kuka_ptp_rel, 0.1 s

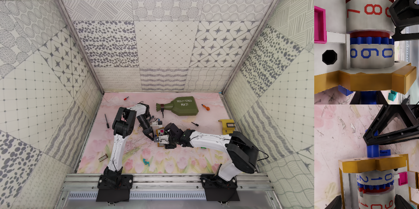R joints 54 92 52 -17 2 -43, 233 5 66, 34 41 -84, 92 1 38, 66. L joints -20 136 96 -88 42 69, 255 90 37, -66 -48 -58, -64 -3 77, 17. Camera -128 62 882, 63 0 -77, 0 -100 0

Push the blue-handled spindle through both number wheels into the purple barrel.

R: PTP_REL {A1 -0.02, A2 0.29, A3 -0.62, A4 1.01, A5 -0.06, A6 -0.93}
R: GRIP(66.2)
L: PTP_REL {A1 0.05, A2 0.00, A3 -0.02, A4 0.11, A5 0.03, A6 0.00}
L: GRIP(0.0)
